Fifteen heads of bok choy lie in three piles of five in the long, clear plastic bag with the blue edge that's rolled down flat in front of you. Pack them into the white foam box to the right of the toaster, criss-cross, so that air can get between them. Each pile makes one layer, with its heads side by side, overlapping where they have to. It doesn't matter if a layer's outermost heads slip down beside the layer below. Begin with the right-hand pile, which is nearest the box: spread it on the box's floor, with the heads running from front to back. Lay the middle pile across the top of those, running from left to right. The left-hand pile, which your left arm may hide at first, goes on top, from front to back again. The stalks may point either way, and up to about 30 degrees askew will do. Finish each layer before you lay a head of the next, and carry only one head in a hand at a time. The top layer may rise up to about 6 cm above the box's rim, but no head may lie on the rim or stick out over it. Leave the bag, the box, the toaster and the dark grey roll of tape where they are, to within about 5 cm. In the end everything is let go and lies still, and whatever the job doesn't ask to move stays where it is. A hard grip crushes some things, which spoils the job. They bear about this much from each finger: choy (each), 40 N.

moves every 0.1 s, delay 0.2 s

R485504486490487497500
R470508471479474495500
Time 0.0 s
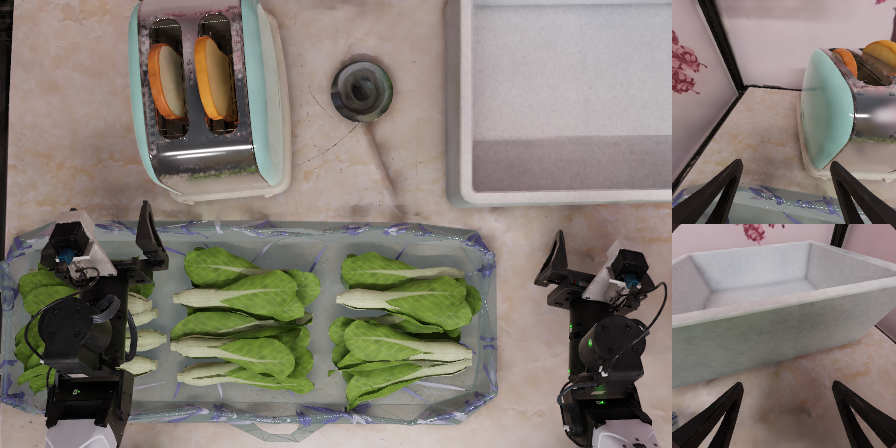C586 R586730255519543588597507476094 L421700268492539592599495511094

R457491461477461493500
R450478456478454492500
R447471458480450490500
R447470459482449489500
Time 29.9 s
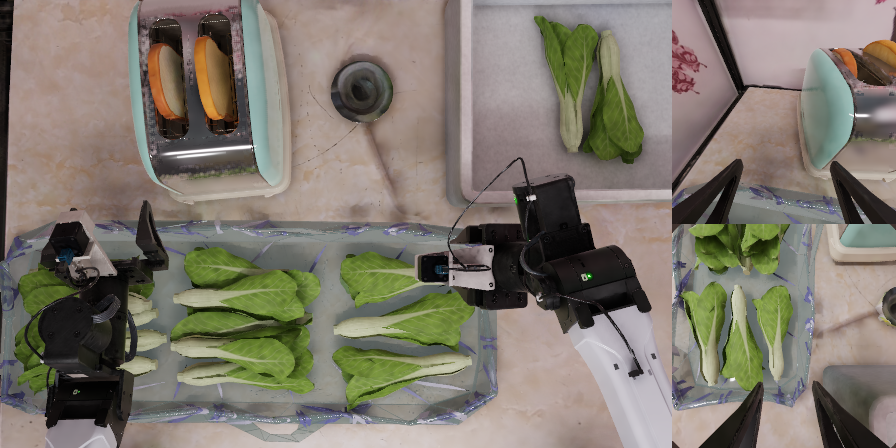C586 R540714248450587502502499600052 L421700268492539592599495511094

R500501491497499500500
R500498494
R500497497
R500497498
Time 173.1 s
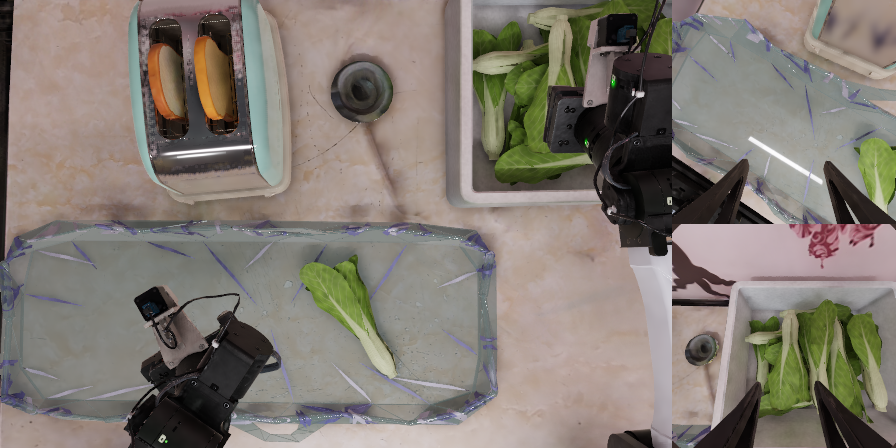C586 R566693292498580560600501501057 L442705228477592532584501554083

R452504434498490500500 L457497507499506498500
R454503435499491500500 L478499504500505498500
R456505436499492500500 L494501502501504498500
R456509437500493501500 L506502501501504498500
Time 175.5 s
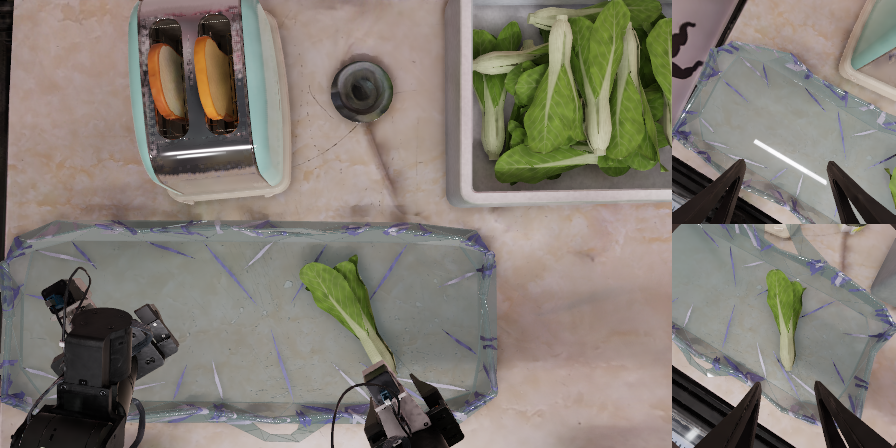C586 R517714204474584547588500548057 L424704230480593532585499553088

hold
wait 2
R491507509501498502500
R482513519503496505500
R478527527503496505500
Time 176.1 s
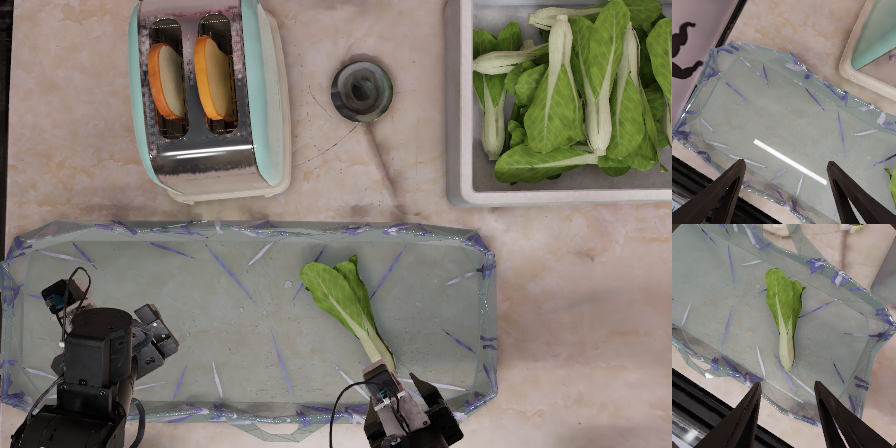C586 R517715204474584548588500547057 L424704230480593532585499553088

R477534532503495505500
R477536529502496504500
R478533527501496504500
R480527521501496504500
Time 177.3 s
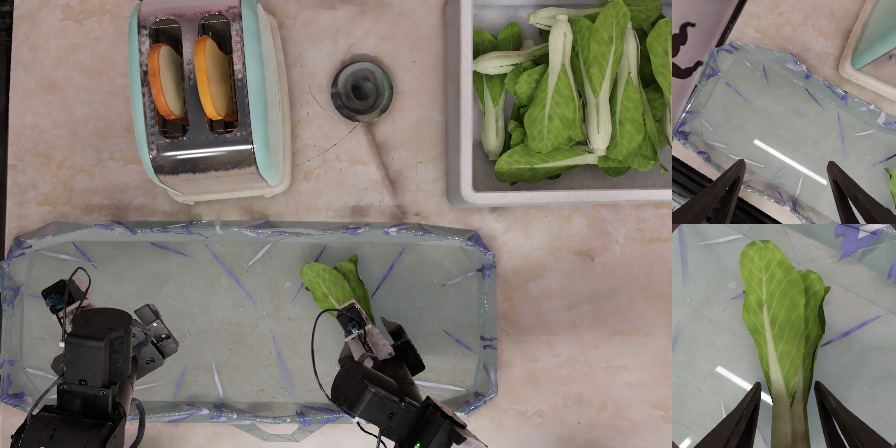C586 R508741220474584548588500548055 L424704230480593532585499553088

R500508498498498499491
R503509496497498498491
R505510494496498497491
R508504492495498495491
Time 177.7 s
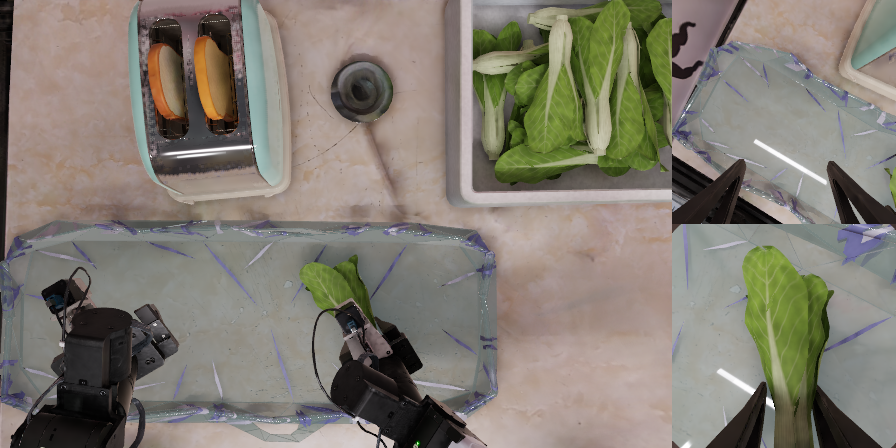C586 R507741221472583549588501548043 L424704230480593532585499553088

R511498490494498493491
R512481489493498493491
R513464489494498493491
R505448495497498498491
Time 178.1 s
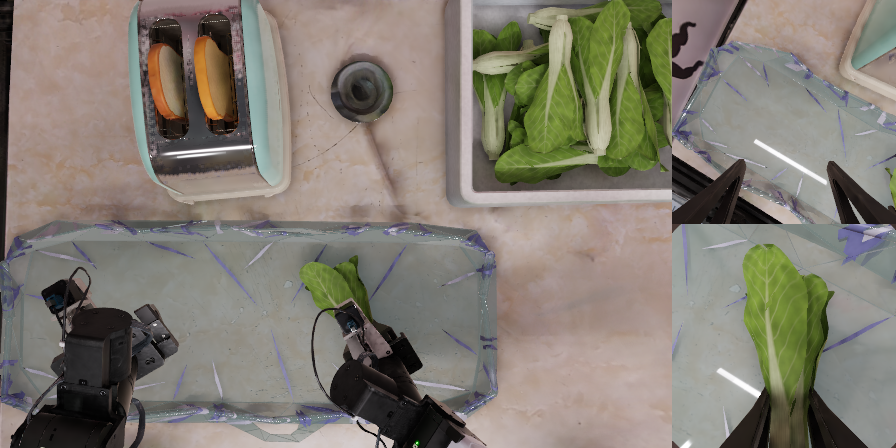C586 R508741220475584548588499548033 L424704230480593532585499553088

R493436503502498504491
R491452505502498505495
R496472501501498503495
R501488498499498500495
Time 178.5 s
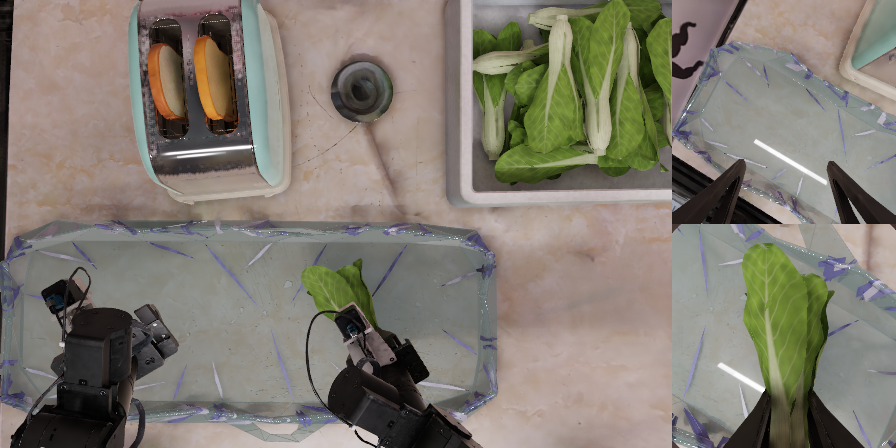C586 R508726220474584548588500548031 L424704230480593532585500553088

R501491498499498500506
R499490499
R497489500
R496488501501498503500
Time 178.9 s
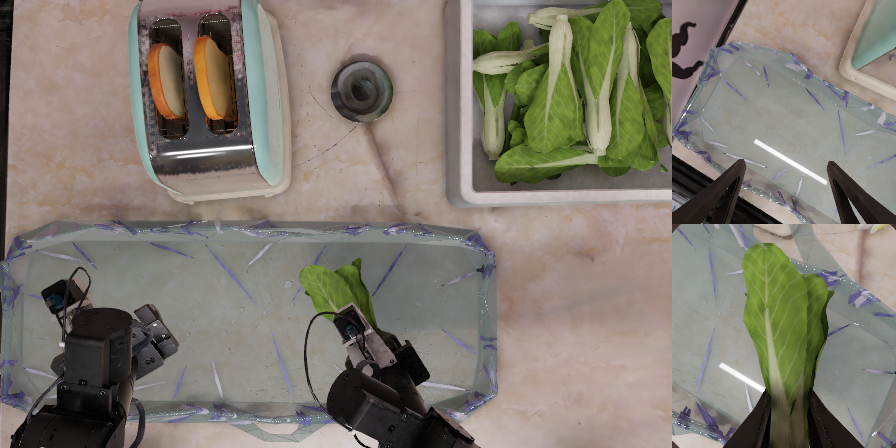C586 R509726219476585546588498548031 L424704230480593532585500553088

R496488502501499503500
R496491502
R498495501
hold
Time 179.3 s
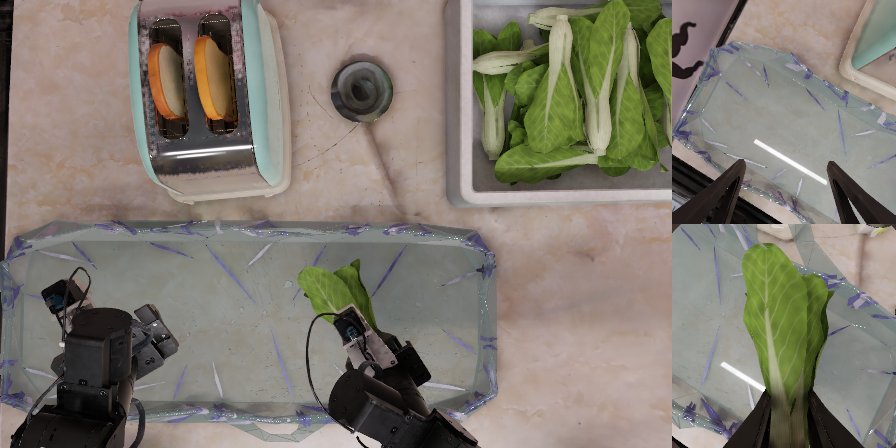C586 R508723220474584547587500549031 L424704230480593532585500553088

hold
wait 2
R510491505498500498500
R520482510497500495500
R528464523497502496500
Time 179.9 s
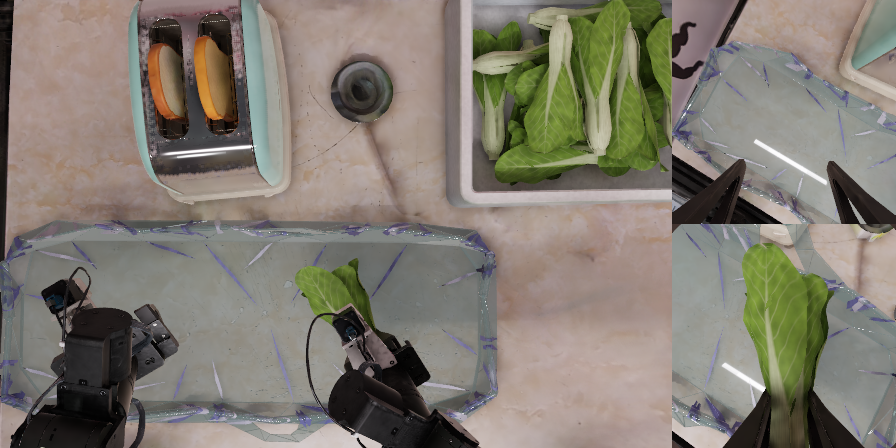C586 R509723220474585546587500549031 L424704230480593532585500553088

R530451530498503497500
R532446538499505498500
R534448541499506498500
R537461547499507498500
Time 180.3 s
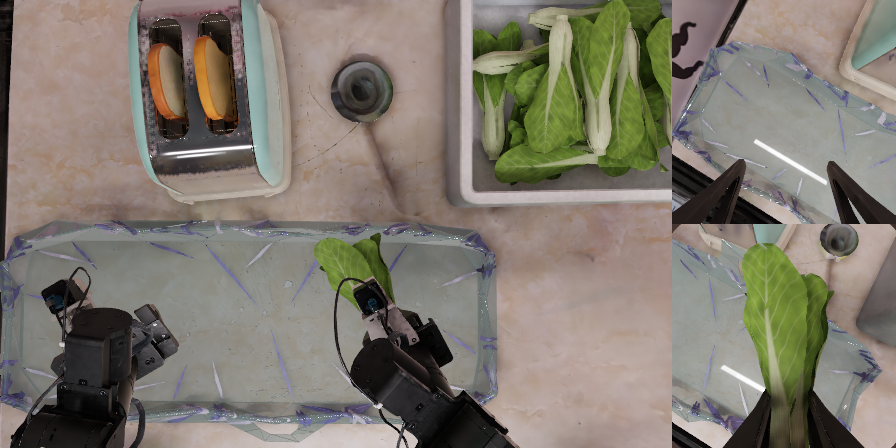C586 R516707232476584548590500543031 L424704230480593532585500553088

R539475552498509498500
R542498558496511497500
R544510562495512498500
R546516564495513498500
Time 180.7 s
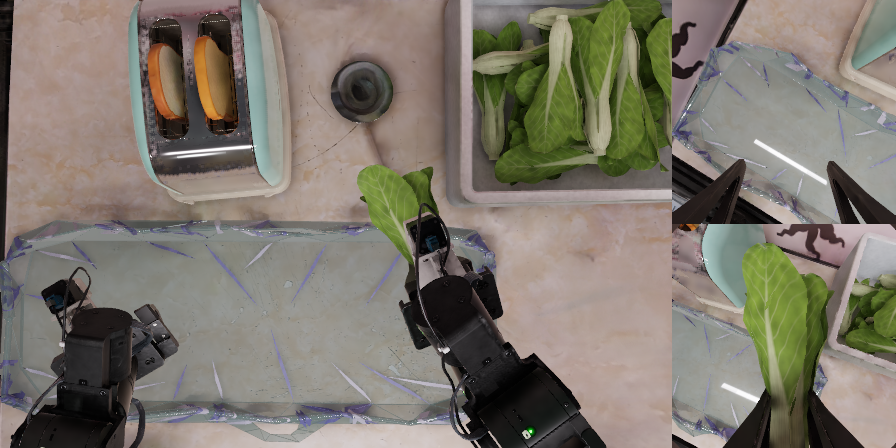C586 R528690252481581556595501531031 L424704230480593532585500553088

R546515565496513499500
R545513566497514499500
R544513567497514500500
R539518564498513500500
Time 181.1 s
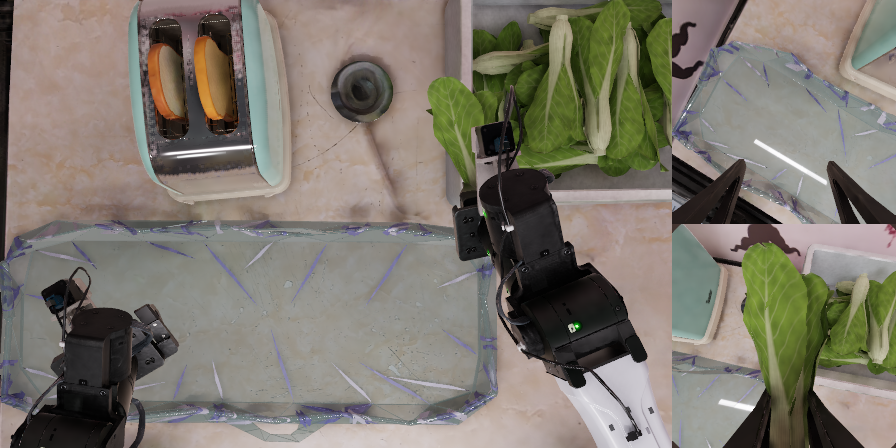C586 R544690275492582557599501513031 L424704230480593532585500553088

R535525559498511500500
R525539544497508500500
R516549535497506500500
R507558520496503500500
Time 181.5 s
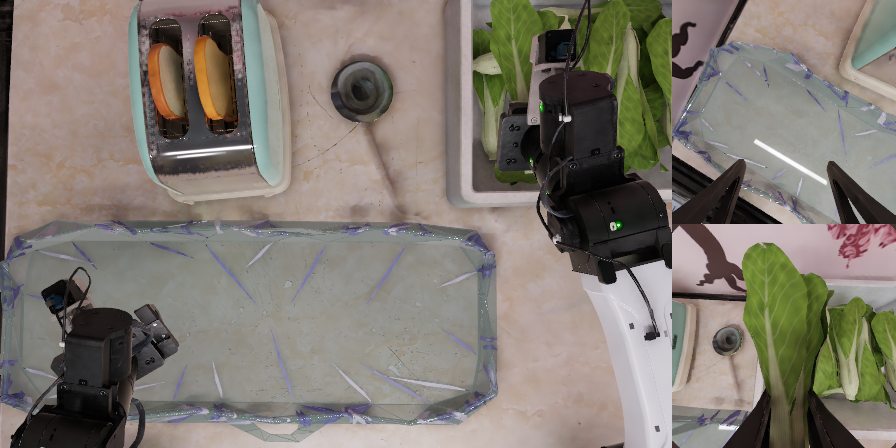C586 R556692296499580560600502500031 L424704230480593532585500553088

R501561516497502500500
R499558509497501500500
R499552506497501500500
R499539505498501500500
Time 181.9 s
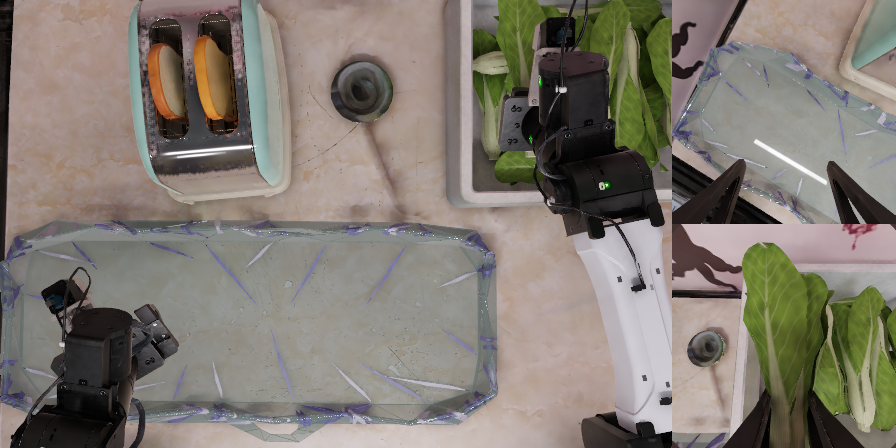C586 R558706298501583556600500498031 L424704230480593532585500553088

R500530505498501500500
R499522505498501500522
R500520504498501500522
R500520501496501500513
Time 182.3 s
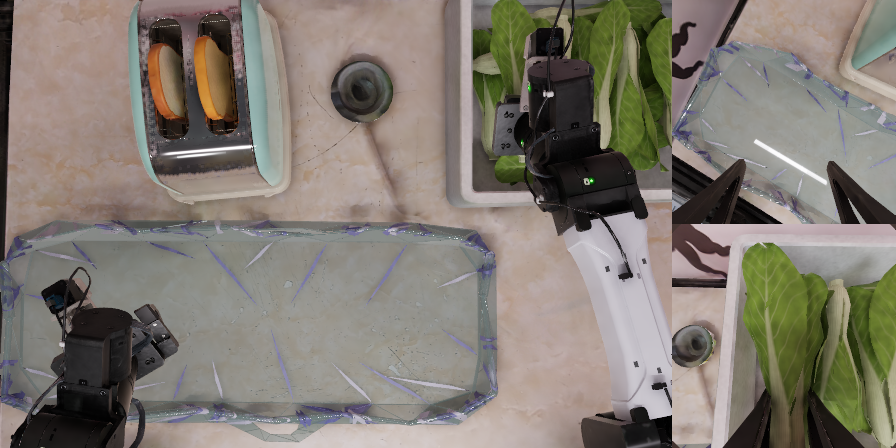C586 R558711298501584555600500498039 L424704230480593532585500553088

R500521499495501500500
R501511496494501500500
R501502493492501499500
R501489490492501499500
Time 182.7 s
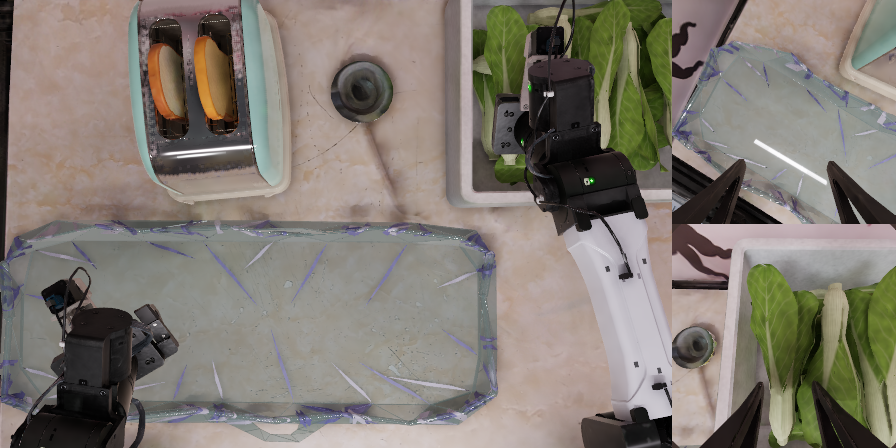C586 R558710298501584555600500498051 L424704230480593532585500553088

R501483487492501499500
R505482481492501499500
R509482477492500500500
R518485474492500500525
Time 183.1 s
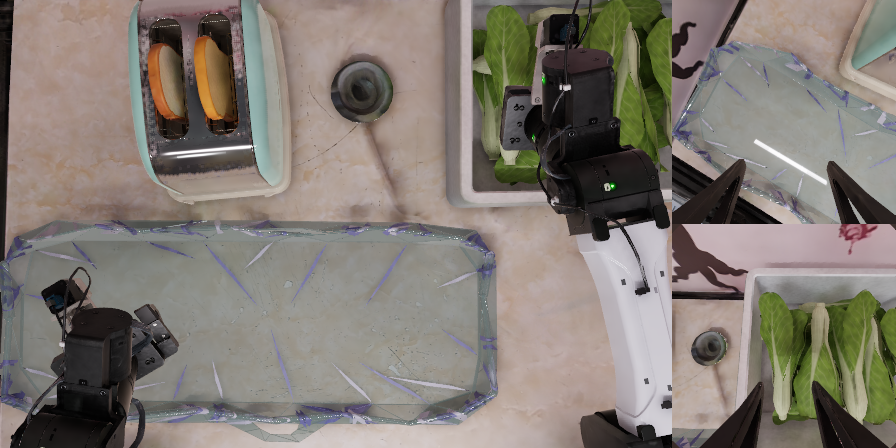C586 R558696297501582557600501498051 L424704230480593532585500553088

R526480472494499500525
R533476473497500500527
R535474476500501500514
R522487483499500500507
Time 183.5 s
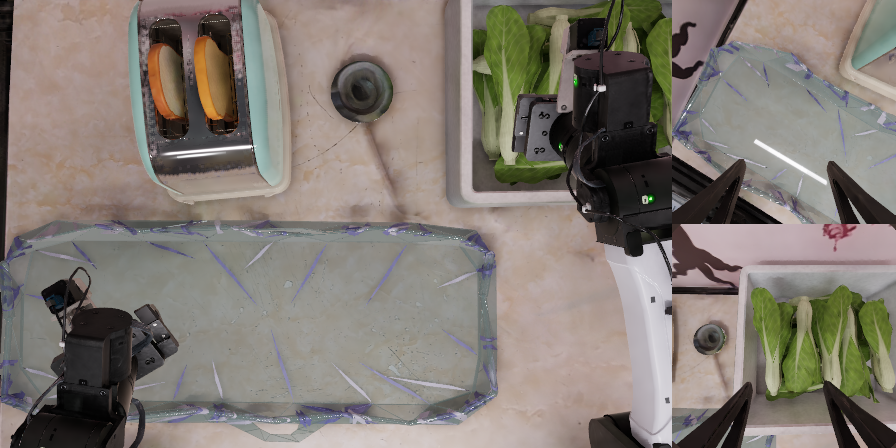C586 R566690291502584554600500497082 L424704230480593532585500553088

R509503490496499500500
R498514495495498501500
R494517497494498501500
R495516498495498501500
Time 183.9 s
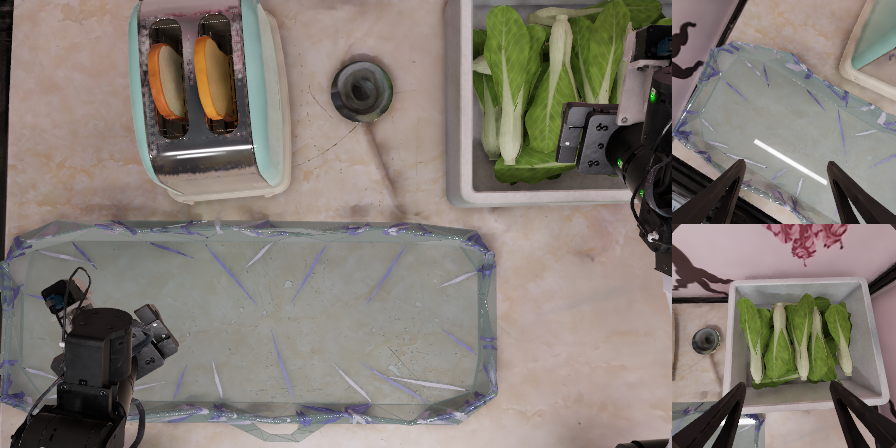C586 R574682288503583556600500494089 L424704230480593532585500553088

R495515498495498500500
R496514499496499500500
R497514500496499500500
R497512500497499500500
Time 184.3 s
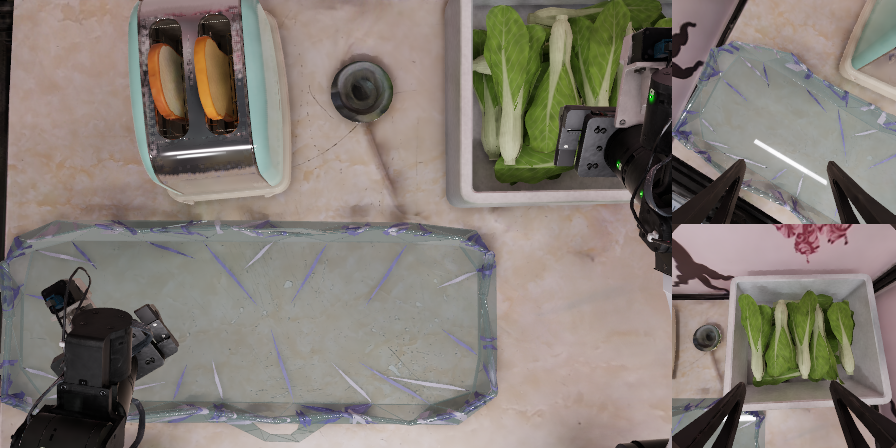C586 R573683287502583555600500495089 L424704230480593532585500553088

R498509501
R499506501
R499503502
hold
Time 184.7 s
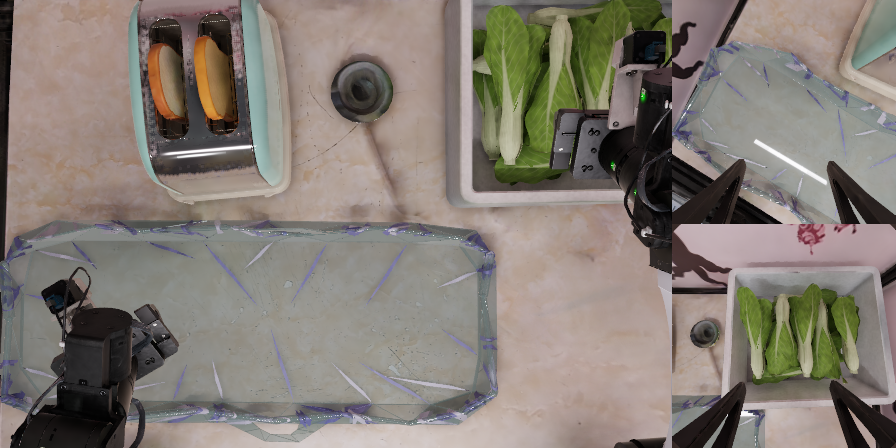C586 R572686287502585553600500496089 L424704230480593532585500553088

hold
hold
hold
hold
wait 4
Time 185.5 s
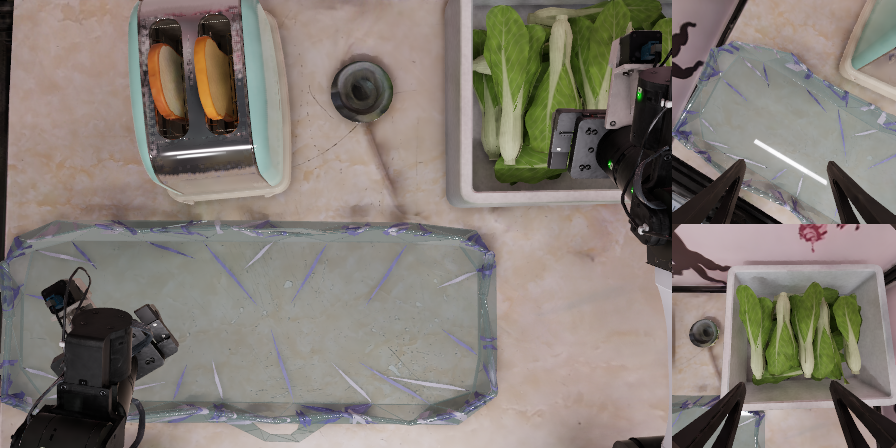C586 R572686287502585552600500496089 L424704230480593532585500553088

hold
hold
hold
hold
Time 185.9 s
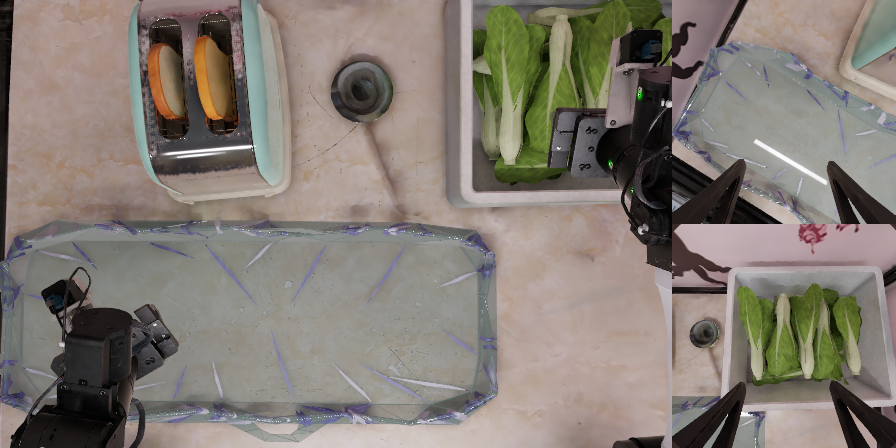C586 R572686287502585553600500496089 L424704230480593532585500553088

hold
hold
hold
hold
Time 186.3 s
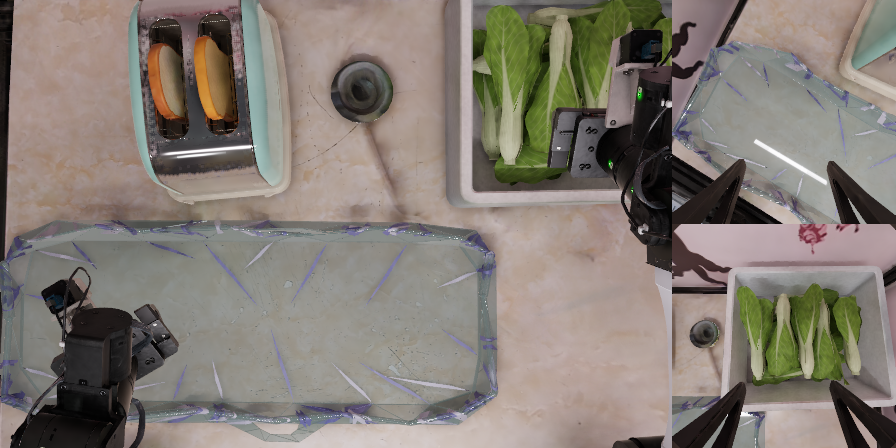C586 R572686287502585553600500496089 L424704230480593532585500553088

hold
hold
hold
hold
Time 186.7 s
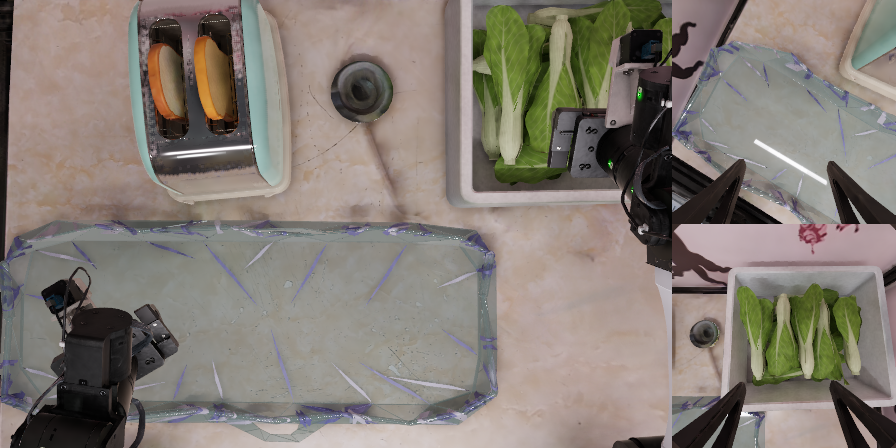C586 R572686287502585553600500496089 L424704230480593532585500553088

done
